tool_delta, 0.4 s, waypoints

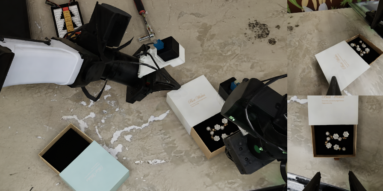R 177 656 269, -17 94 30, 87 0 49, 49. L 59 664 403, 87 49 -4, -4 0 -100, 0. Camera 725, 0 87 50, 100 0 0

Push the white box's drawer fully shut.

R500500500500500500501 L481504508499497498500
